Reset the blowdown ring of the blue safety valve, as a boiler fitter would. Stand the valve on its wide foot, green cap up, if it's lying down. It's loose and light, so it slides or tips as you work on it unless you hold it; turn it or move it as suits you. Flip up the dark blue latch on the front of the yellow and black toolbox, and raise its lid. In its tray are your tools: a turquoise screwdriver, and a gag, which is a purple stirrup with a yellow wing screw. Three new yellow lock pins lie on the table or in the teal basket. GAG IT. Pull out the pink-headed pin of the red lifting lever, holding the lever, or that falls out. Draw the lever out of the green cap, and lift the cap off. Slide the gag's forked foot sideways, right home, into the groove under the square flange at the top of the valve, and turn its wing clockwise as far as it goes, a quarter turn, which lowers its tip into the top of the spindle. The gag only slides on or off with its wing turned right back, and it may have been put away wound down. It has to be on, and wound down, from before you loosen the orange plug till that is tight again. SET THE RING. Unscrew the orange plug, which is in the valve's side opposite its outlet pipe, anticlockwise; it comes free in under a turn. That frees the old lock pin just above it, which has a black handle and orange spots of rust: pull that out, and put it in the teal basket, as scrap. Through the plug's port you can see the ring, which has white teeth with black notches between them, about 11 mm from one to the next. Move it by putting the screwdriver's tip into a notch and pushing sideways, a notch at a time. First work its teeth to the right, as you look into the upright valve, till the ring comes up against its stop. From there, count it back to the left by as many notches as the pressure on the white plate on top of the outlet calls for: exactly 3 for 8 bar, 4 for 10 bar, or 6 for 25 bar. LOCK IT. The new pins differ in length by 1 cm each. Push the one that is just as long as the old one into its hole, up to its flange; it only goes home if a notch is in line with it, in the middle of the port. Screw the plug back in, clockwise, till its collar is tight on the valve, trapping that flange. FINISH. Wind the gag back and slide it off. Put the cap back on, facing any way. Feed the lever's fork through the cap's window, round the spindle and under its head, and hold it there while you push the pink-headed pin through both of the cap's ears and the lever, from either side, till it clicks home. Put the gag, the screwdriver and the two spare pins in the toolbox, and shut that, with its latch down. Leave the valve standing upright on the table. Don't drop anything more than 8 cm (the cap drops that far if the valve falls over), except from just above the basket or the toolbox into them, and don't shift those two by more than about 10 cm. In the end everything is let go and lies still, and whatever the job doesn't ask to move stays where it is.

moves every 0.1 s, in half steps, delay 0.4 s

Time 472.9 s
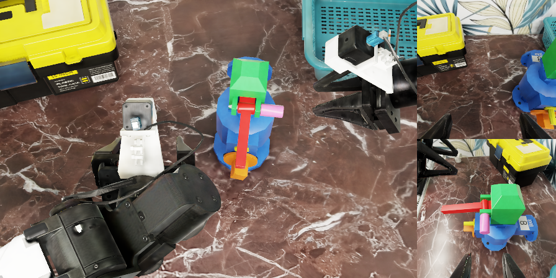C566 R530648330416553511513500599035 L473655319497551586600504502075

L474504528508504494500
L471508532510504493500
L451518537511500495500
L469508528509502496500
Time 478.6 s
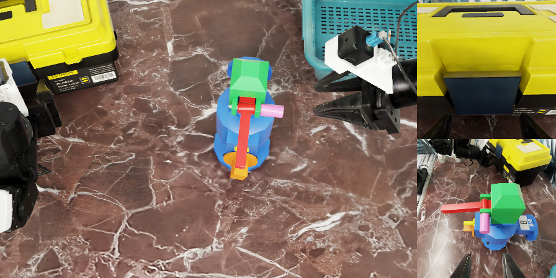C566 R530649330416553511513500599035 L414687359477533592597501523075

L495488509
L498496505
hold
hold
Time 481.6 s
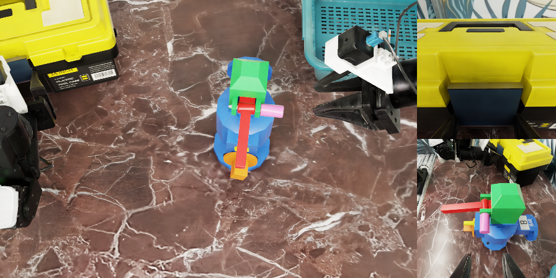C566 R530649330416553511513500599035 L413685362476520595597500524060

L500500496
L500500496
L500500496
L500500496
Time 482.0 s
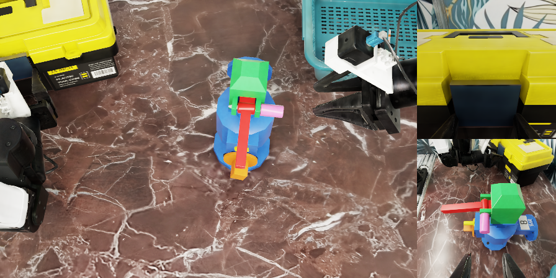C566 R530649330416553511513500599035 L413685363476509597597500524060

L500500496
L500500496
L500500496
hold
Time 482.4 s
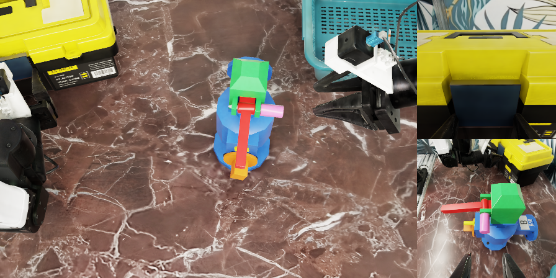C566 R530649330416553511513500599035 L413685363476508597597500524060

hold
hold
hold
L499500503
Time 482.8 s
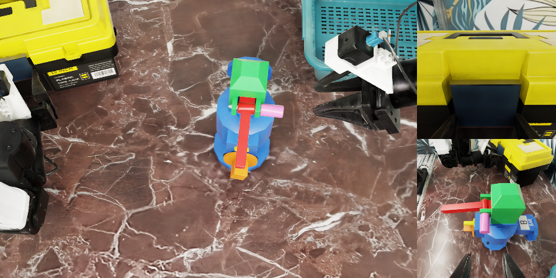C566 R530649330416553511513500599035 L413685363476507597597500524060

L498500505
L498500505
L500500504
L500500504
L500500504
L500500504
L500500504
L500500504
L500500504
L500500504
hold
L500502500498500501516
L499502498498500501516
L499502498499500498512
L500504496
L498504496499498494500
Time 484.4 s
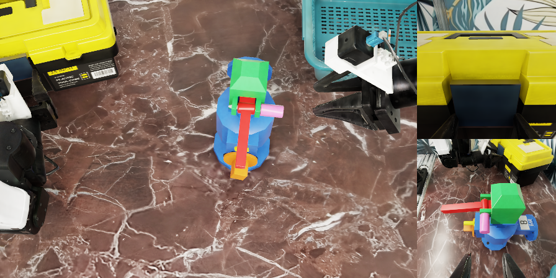C566 R530649330416553511513500599035 L413685363476507597597501524062

L498504496499498494500
L504498480499498494500
L508490465499500494500
L510484451
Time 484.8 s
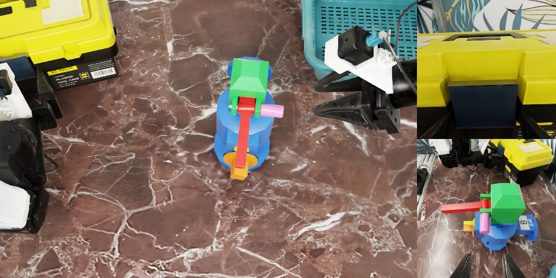C566 R530649330416553511513500599035 L413685363476507597597503524075

L510474448502498495500
L511476455502498495500
L509486460499498494500
L505494464497498495500
L503498470497498495500
L504500471496498495500
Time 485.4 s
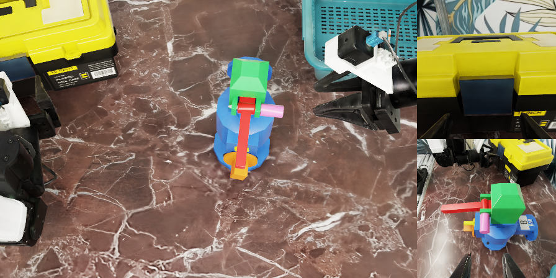C566 R530649330416553511513500599035 L414682358476506597597503524075

L504502471496498495500
L506500471496498495500
L505502473496498495500
L503506479496500495500
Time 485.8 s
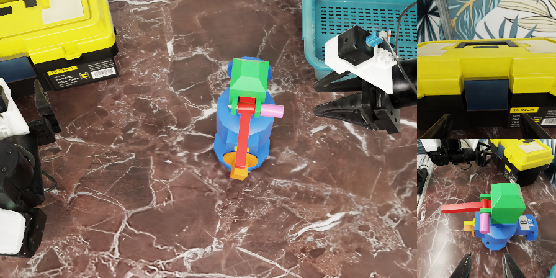C566 R530649330416553511513500599035 L415680354476505597597503524075

L501510484496500495500
L500512487496500495500
L501510488496498495500
L501510488496498495500
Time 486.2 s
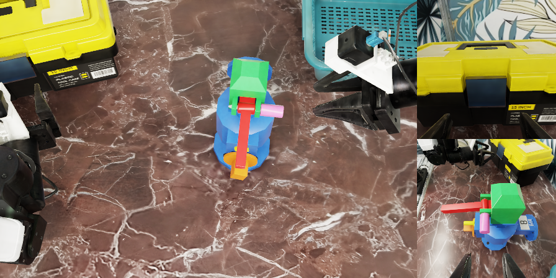C566 R530649330416553511513500599035 L415678352476505597597503524075

L500506491496500495500
L499502494
hold
L500504500
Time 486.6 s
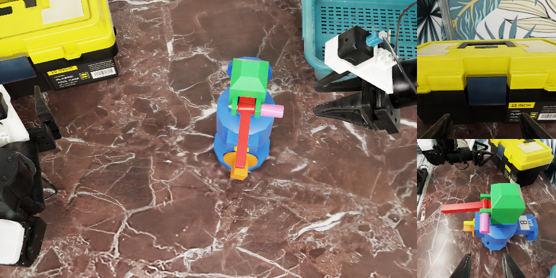C566 R530649330416553511513500599035 L415679351476506597597503524075

L500506500
hold
hold
hold
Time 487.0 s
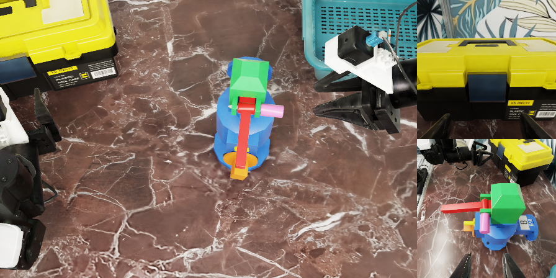C566 R530649330416553511513500599035 L415679350476507597597501524075

hold
hold
hold
hold
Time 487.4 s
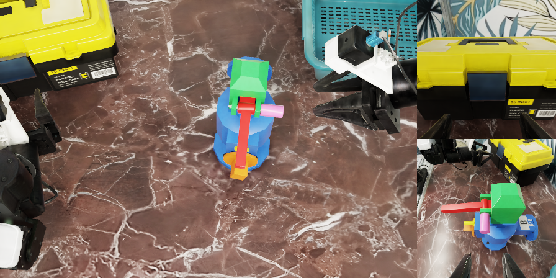C566 R530649330416553511513500599035 L415679350476508597597501524075

hold
hold
hold
hold
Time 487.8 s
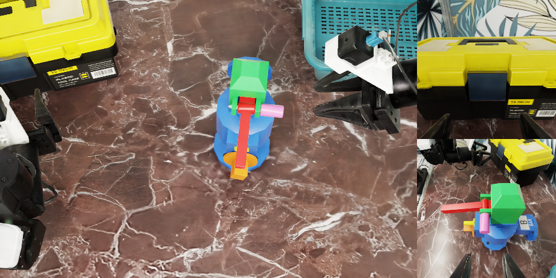C566 R530649330416553511513500599035 L415679350476508597597501524075

hold
hold
hold
hold
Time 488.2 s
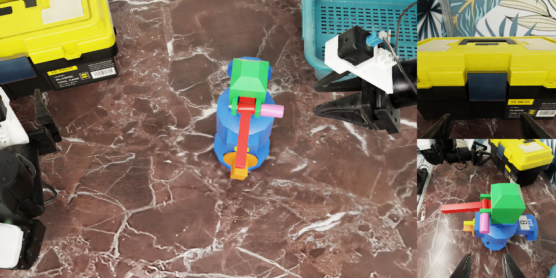C566 R530649330416553511513500599035 L415679350476508597597501524075

done
